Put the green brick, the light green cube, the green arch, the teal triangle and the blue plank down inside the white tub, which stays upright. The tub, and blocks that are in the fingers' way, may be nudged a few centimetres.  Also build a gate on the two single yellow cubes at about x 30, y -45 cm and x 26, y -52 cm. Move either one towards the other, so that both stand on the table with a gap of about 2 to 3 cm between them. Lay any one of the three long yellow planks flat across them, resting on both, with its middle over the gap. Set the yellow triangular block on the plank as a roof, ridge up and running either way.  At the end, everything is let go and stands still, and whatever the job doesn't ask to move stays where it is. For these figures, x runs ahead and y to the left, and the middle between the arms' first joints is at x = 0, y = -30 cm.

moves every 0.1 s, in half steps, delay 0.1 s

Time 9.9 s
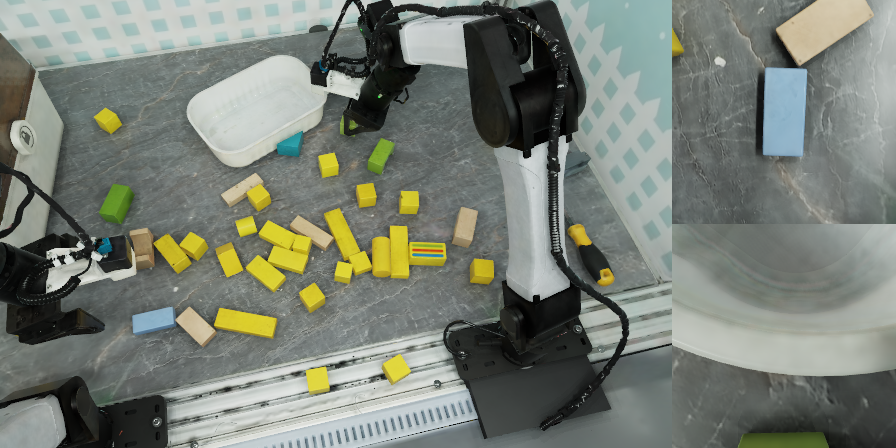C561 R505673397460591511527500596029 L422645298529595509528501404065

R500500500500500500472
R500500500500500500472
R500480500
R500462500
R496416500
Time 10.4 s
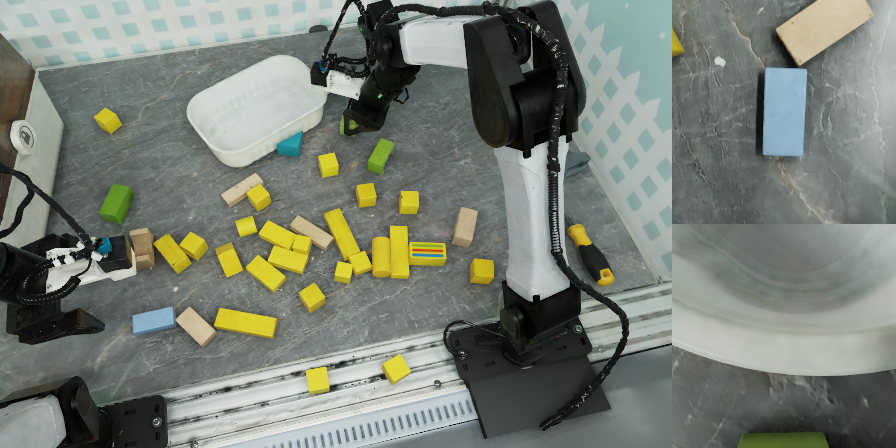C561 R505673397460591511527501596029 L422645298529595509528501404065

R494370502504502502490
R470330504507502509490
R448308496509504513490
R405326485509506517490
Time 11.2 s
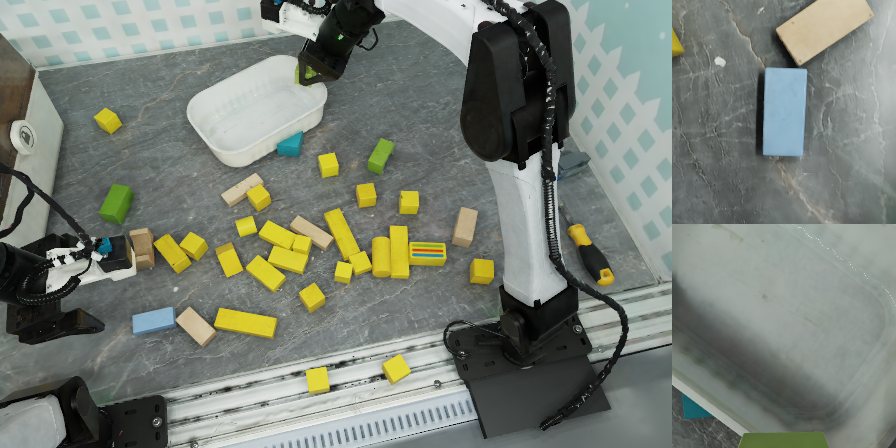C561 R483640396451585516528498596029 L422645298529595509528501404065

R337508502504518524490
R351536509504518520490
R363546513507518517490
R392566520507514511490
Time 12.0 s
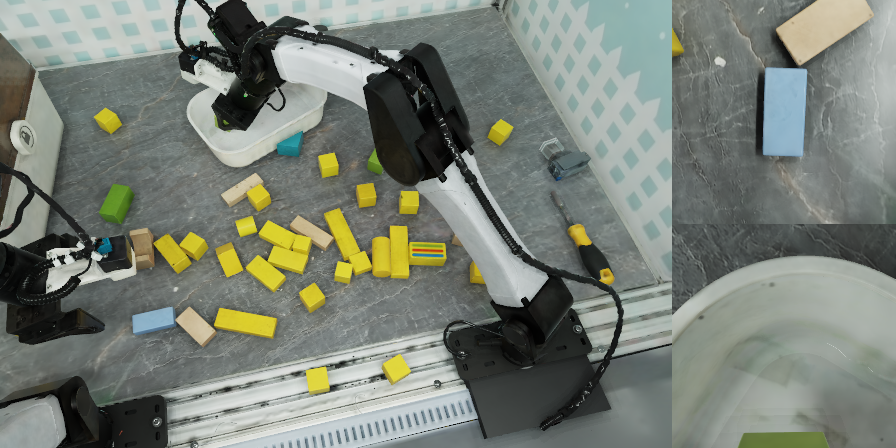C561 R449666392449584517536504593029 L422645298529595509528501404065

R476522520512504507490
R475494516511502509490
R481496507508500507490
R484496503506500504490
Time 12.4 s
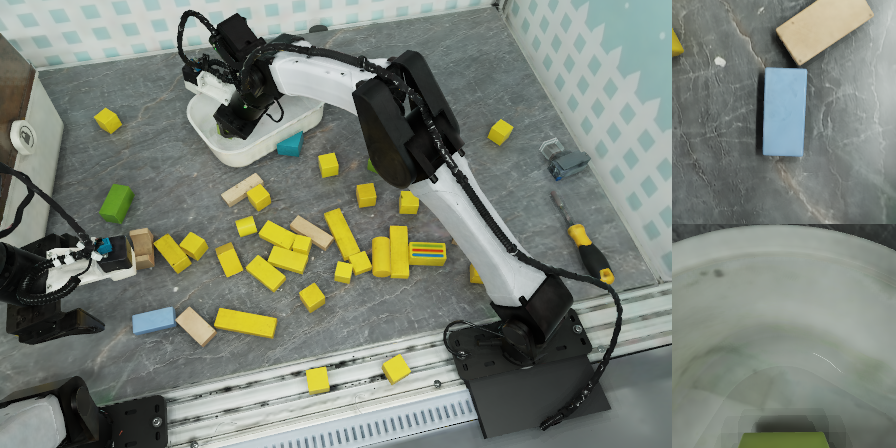C561 R447671394449584520538502592029 L422645298529595509528501404065

R486496503506500504490
R488496501506500504490
R488498499
R490496499
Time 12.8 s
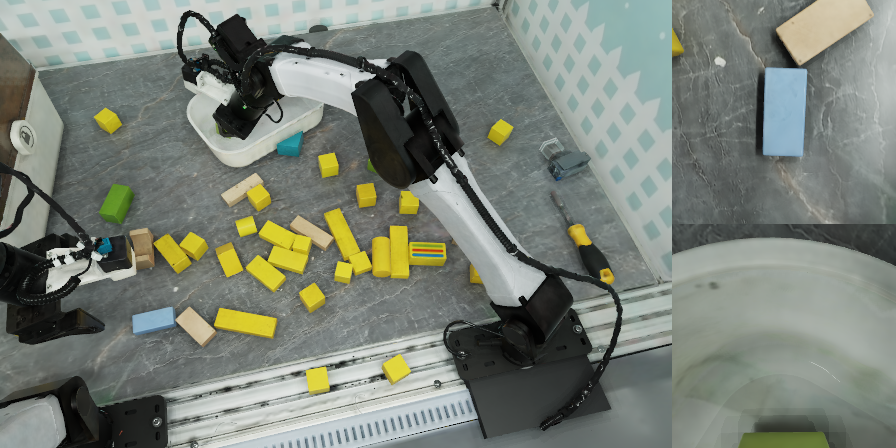C561 R447671395448583521539501592029 L422645298529595509528501404065

R494494498
R496494498
R498494498
R500496498
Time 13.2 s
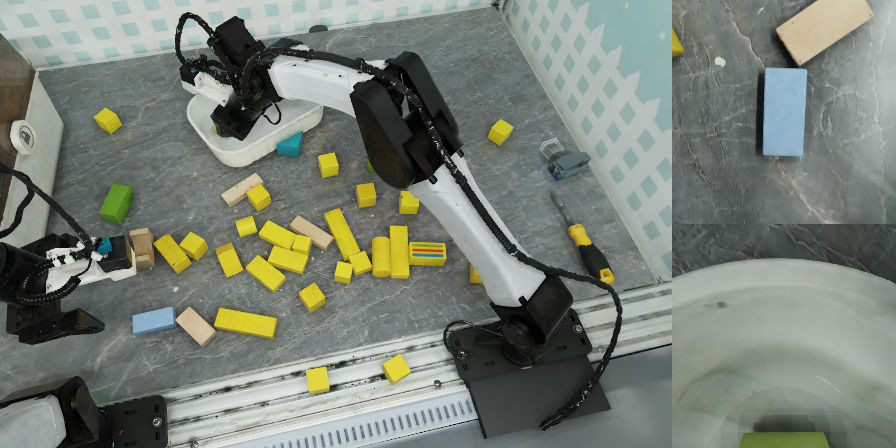C561 R446671395447582522539500592029 L422645298529595509528501404065

R500496498
R500496498
R502496498
R502496498
R502496498
R502496498
R500496498
R500496498498500498514
R500496498498500498512
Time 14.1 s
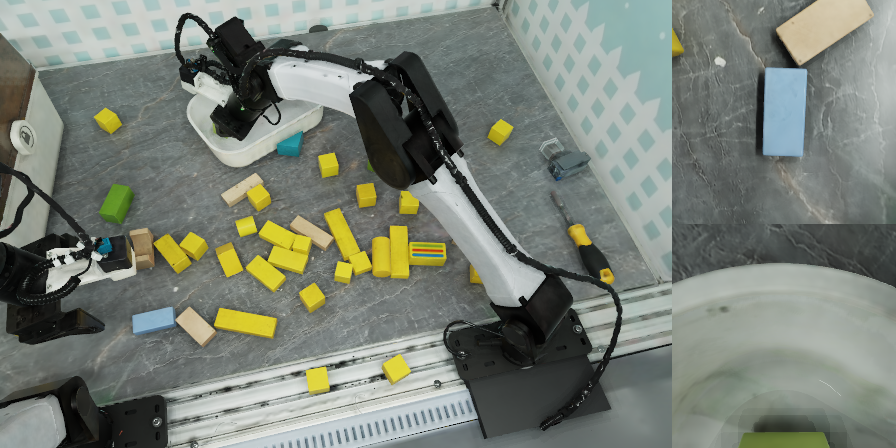C561 R445671395447582522539500592029 L422645298529595509528501404065

R502496498498500498511
R496490504
R493486510
R493486512504500504500
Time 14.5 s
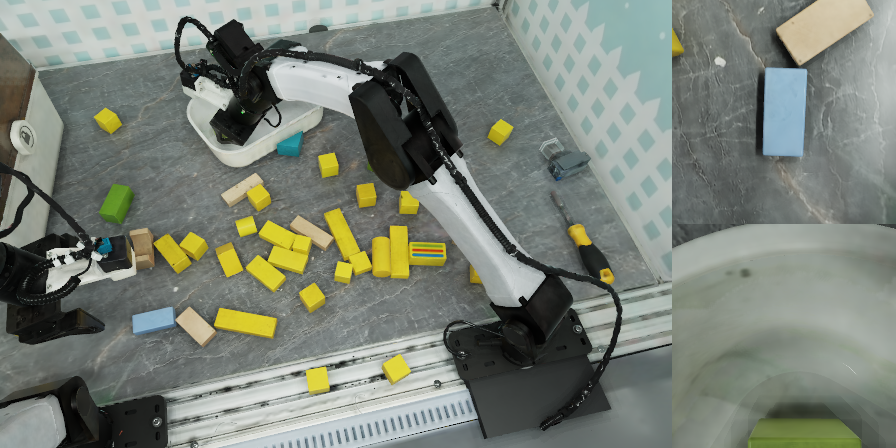C561 R446672393449584520538501592040 L422645298529595509528501404065

R495474510504500504500
R500466506
R502432502502502502500
R506398502502504502500
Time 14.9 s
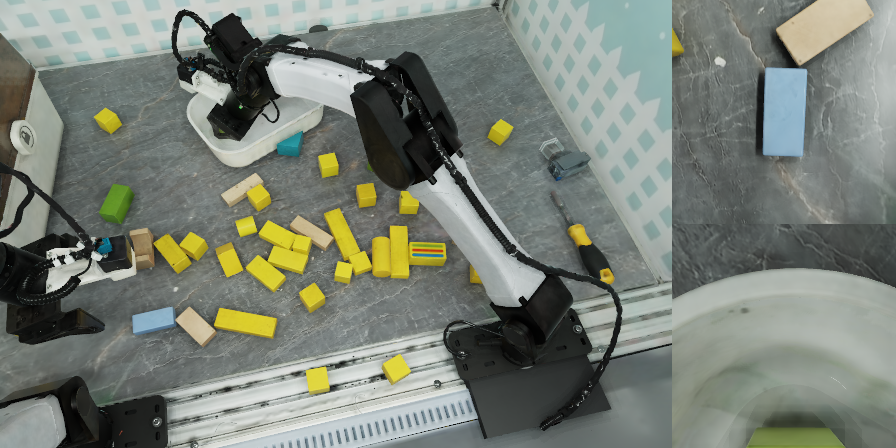C561 R445669394448583521538501592040 L422645298529595509528501404065

R529376492502512502507
R554364480502520502507
R595398459500530500516
R622442449500538500513
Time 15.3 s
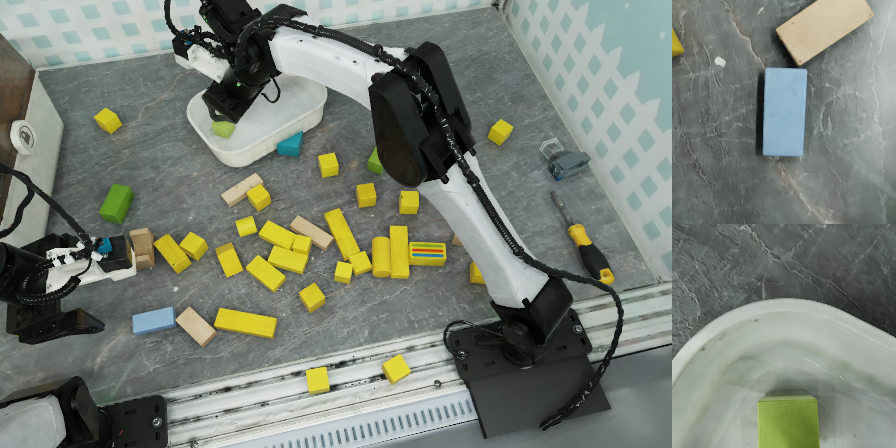C561 R449654392449583524543500590049 L422645298529595509528501404065

R638496448500544500520
R633520460504546504514
R616528473507548509517
R605524486509550511510
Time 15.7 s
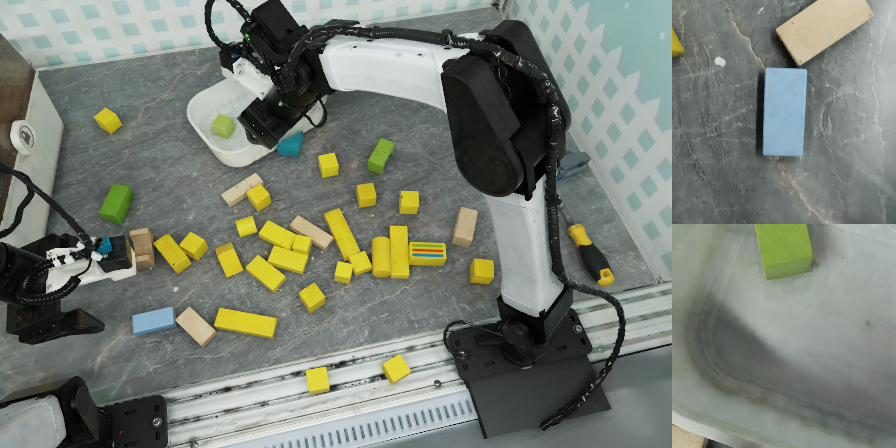C561 R472653378458586529558501581074 L422645298529595509528501404065

R566518505513548511507
R537518517513544511500
R512508523511532511500
R509502519507520509500
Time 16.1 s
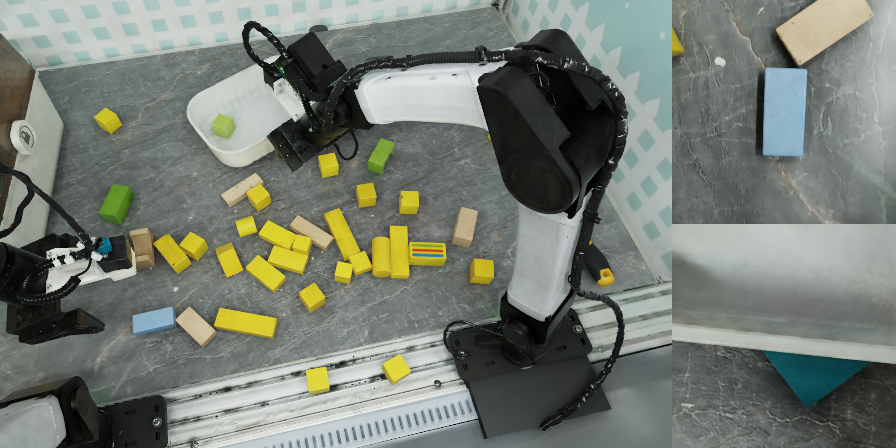C561 R483658376464585539574500567083 L422645298529595509528501404065

R503498512506512504500
R503498508506506502500
R504502504504504502500
R504502502
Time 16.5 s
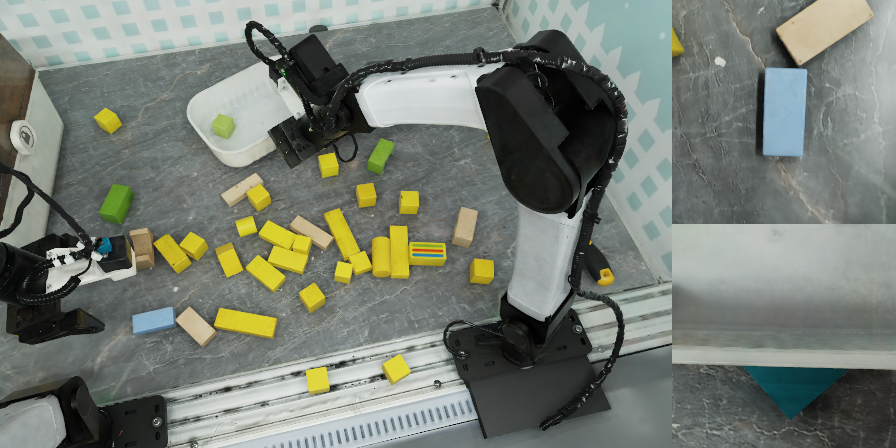C561 R483658378465583543578501563083 L422645298529595509528501404065

R504502500
hold
R502496502
R500494502
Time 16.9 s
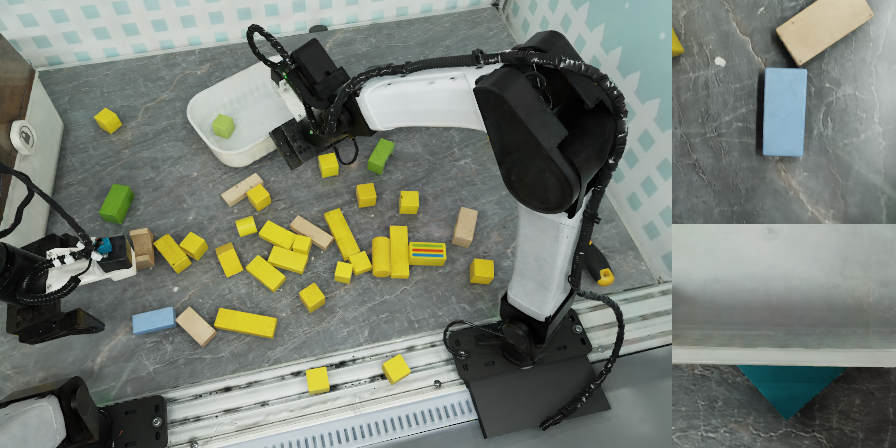C561 R484659378465583544579500562083 L422645298529595509528501404065

R502496500
hold
hold
hold
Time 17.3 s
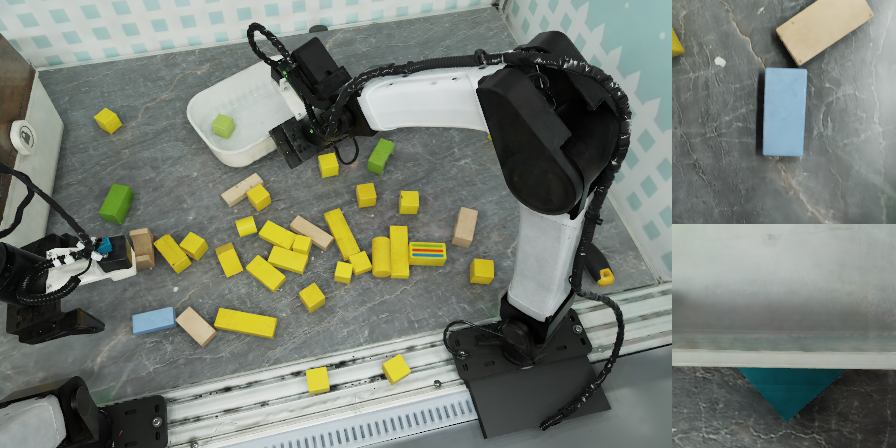C561 R484658378464582545579501562083 L422645298529595509528501404065

hold
R495516510506504504500
R490532519513506509500
R484544529517508511500
R475552538517510513500
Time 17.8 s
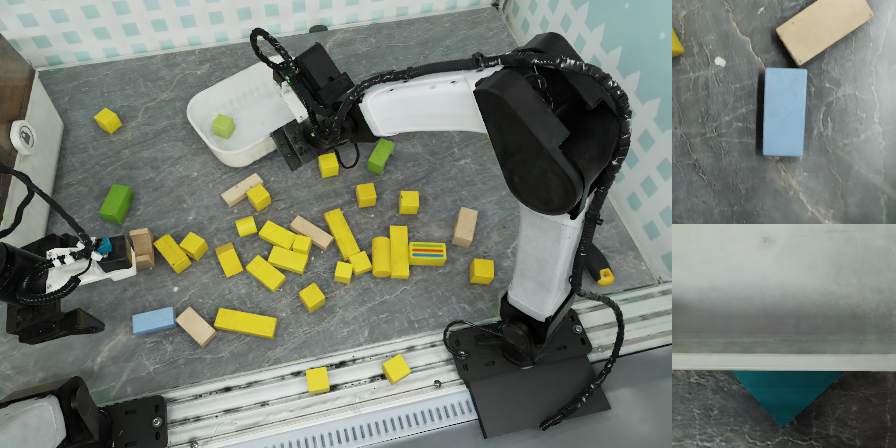C561 R484660379463580548580500561083 L422645298529595509528501404065

R469550540513506509500
R471548534508504507500
R476540528
R476536528
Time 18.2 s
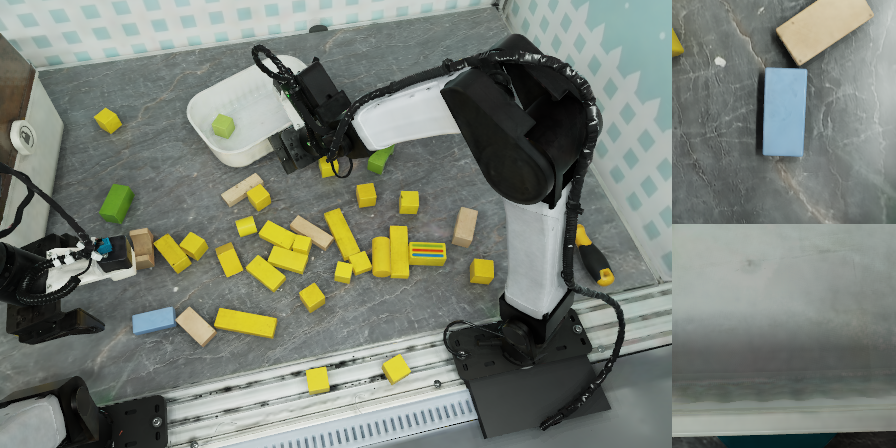C561 R481666383462575553581500558083 L422645298529595509528501404065

R476534530
R475530532
R480522525
R485516517
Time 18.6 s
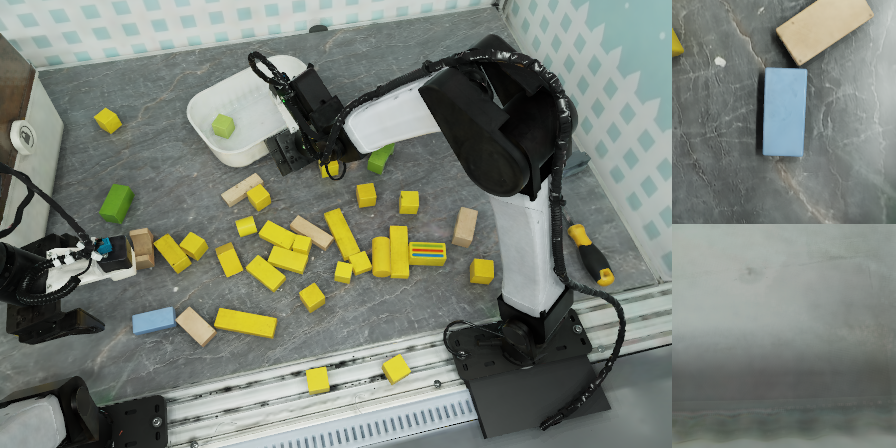C561 R479670385461575554581500558083 L422645298529595509528501404065

R489512511
R489512511
R493512508
R496508506
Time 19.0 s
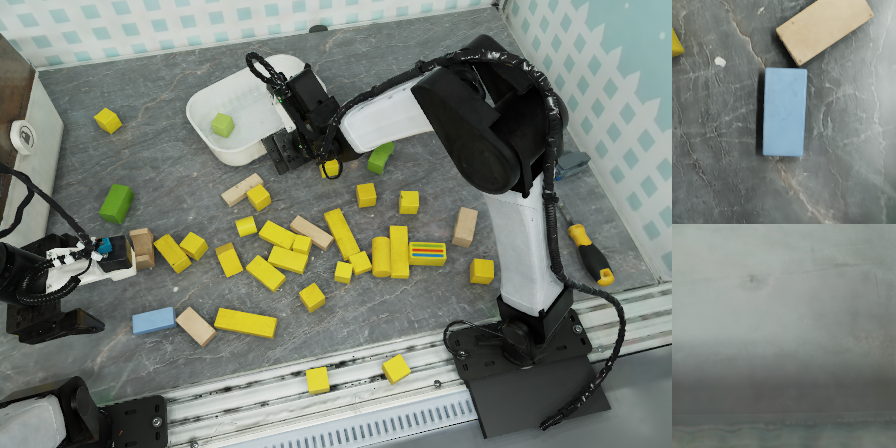C561 R477672387461575554581500558083 L422645298529595509528501404065

R498502502
hold
hold
hold
R498498502500500500460
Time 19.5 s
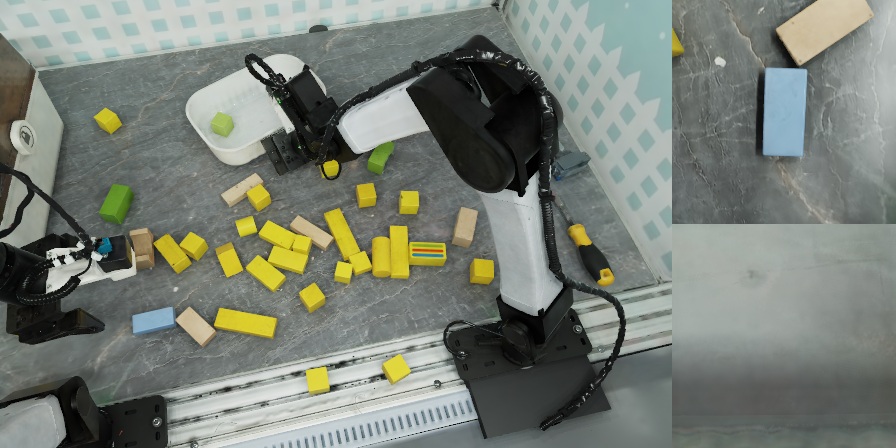C561 R477672387461575554581500558083 L422645298529595509528501404065

R498498502500500500460
R500500500500500500460
R502504498498500498460
R502504498498500498460
